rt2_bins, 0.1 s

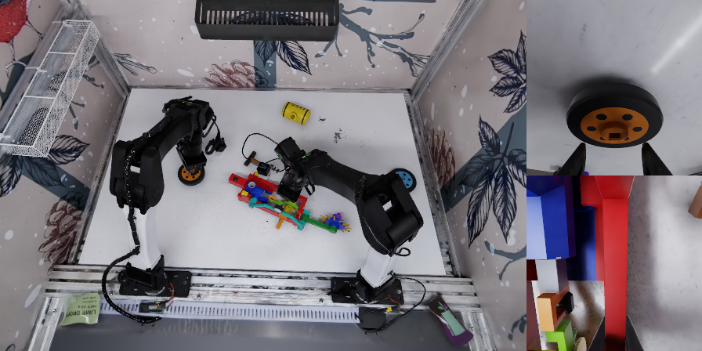R 288 -68 33, 10 23 -97, 92 -40 0, 12. L 358 244 54, -13 23 -96, -86 -50 -1, 46. Camera -100 -22 908, 45 3 -89, 4 -100 -1

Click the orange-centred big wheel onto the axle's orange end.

0 128 128 128 128 128 128 255 128 128 127 128 128 128 130
